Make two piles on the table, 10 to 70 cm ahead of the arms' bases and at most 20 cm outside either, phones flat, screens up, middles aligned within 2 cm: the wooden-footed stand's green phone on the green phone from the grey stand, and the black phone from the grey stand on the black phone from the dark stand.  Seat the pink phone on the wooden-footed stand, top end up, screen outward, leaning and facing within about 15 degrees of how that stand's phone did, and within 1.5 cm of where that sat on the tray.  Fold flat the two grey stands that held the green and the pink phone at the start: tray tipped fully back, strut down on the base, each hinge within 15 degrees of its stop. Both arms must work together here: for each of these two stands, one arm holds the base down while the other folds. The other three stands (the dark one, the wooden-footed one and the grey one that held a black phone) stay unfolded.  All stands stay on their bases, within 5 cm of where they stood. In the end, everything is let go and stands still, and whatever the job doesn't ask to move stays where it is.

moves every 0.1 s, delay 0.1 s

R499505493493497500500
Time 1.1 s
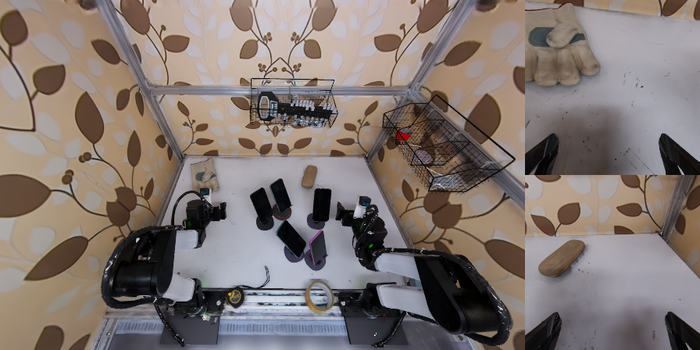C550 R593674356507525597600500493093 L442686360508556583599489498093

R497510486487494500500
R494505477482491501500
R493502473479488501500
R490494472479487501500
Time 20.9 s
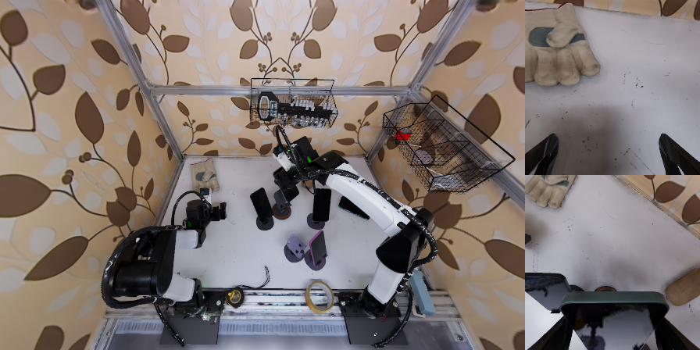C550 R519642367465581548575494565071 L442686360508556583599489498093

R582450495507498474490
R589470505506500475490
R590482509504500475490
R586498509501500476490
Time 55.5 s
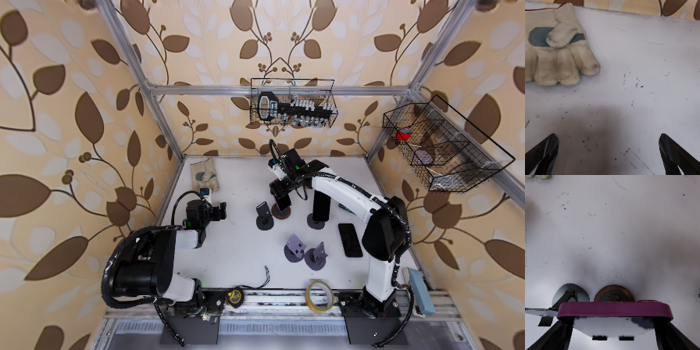C550 R514667368464587534575506565071 L442686360508556583599489498093

R501500500500500500520
R500503500
R500506500
R500506500
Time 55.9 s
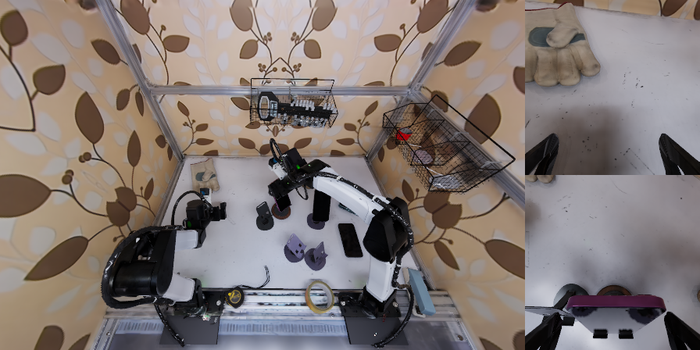C550 R514665368463586535575505565092 L442686360508556583599489498093

R500506500
R506494497499502499500
R511482494499504498500
R523463488510515501500
R534443484522526505500
R548445471528532507500
R551455466531533509500
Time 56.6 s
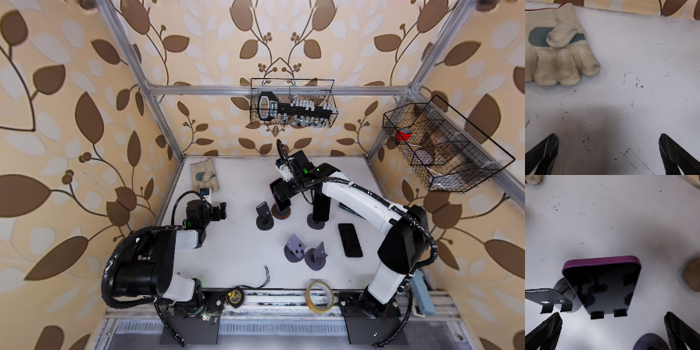C550 R522659362469583546583500555092 L442686360508556583599489498093

R557480467529533510500
R562498471526533510500
R560508479524530511500
R556509484523527512500
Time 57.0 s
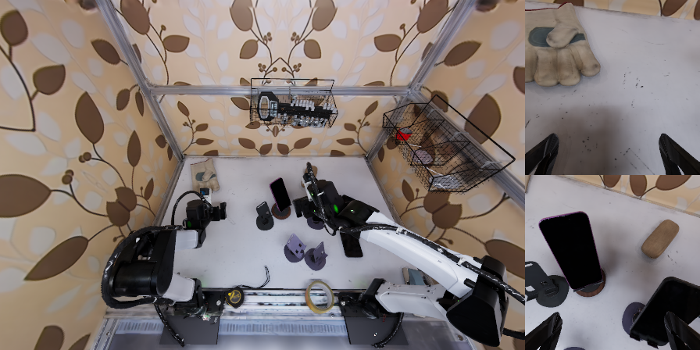C550 R539654349479568570594495533092 L442686360508556583599489498093

R545507494520523513500
R537506500518520512500
R528509508512516508500
R525515510507514504500
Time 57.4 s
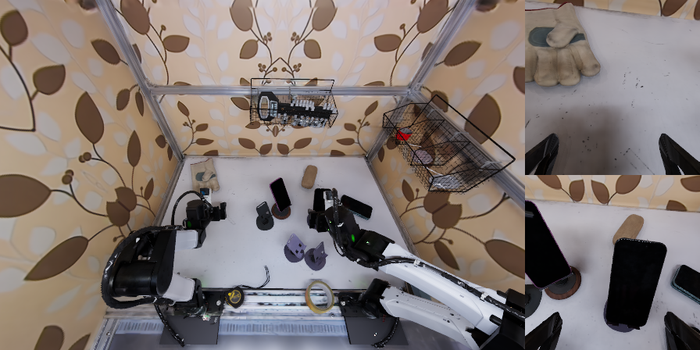C550 R556662342491553584599500511092 L442686360508556583599489498093

R516508510505510502500
R508502508504506502500
R503497506503504501500
R503497505502503501500
